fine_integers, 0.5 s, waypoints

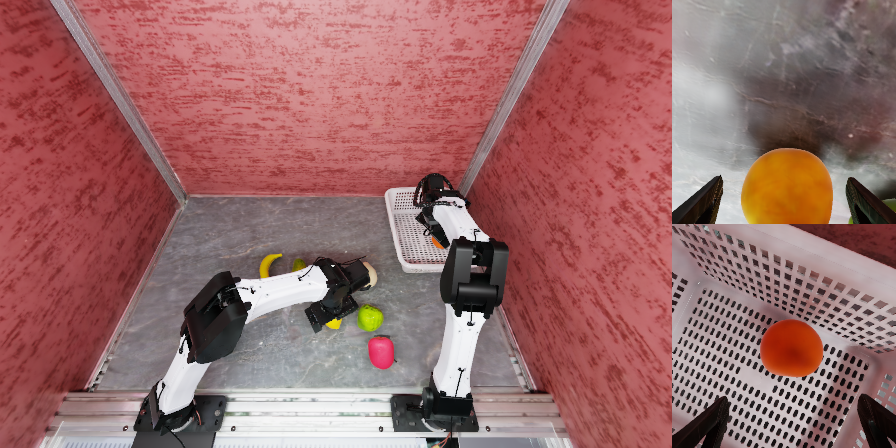R 486 -411 102, 25 -42 -87, -87 -50 0, 90. L 227 -56 27, -1 -1 -100, 49 -87 1, 84. Camera -51 -62 800, 63 0 -77, 0 -100 1
48613,-41138,10241,24376,-14148,6393,9029,22651,-5615,2748,30269,7978,-141,8407

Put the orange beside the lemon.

50521,-44234,3921,24301,-14048,6396,9080,24030,-1160,10897,30564,6930,164,9080
